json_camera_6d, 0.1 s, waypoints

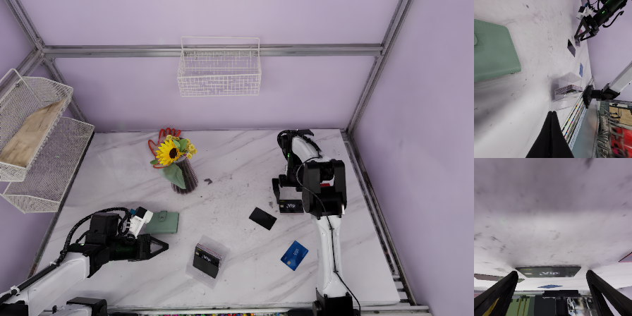R 199 151 989, 0 88 48, 100 1 -2, 95. L -218 264 819, 79 14 60, 60 -33 -72, 0. Camera 882, 0 -63 -78
{"right": {"position": [0.199, 0.151, 0.989], "rotation": [0.018, -0.479, 0.878, 1.000, 0.009, -0.015], "gripper": 0.095}, "left": {"position": [-0.218, 0.264, 0.819], "rotation": [-0.095, -0.933, 0.348, 0.605, -0.332, -0.724], "gripper": 0.000}}

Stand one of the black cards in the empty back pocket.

{"right": {"position": [0.198, 0.152, 0.992], "rotation": [0.008, -0.502, 0.865, 1.000, 0.005, -0.006], "gripper": 0.096}, "left": {"position": [-0.218, 0.264, 0.819], "rotation": [-0.089, -0.933, 0.348, 0.613, -0.327, -0.720], "gripper": 0.000}}
